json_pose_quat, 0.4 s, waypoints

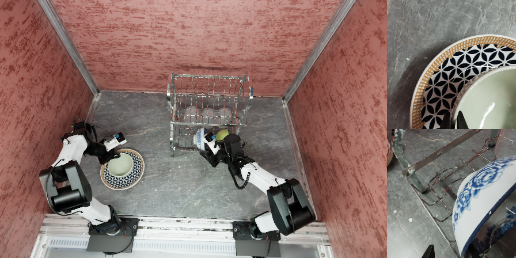R 324 -75 103, 44 70 -56, 79 -60 -14, 31. L 295 334 87, 17 -44 -88, -82 -56 12, 6. Camera -81 -11 991, 51 -1 -86, 3 -100 3
{"right": {"position": [0.324, -0.075, 0.103], "rotation": [0.260, -0.807, -0.362, -0.387], "gripper": 0.031}, "left": {"position": [0.295, 0.334, 0.087], "rotation": [0.162, 0.863, -0.443, 0.182], "gripper": 0.006}}

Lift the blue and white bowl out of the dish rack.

{"right": {"position": [0.333, -0.072, 0.115], "rotation": [0.254, -0.802, -0.361, -0.404]}, "left": {"position": [0.292, 0.335, 0.085], "rotation": [0.166, 0.865, -0.441, 0.172], "gripper": 0.000}}
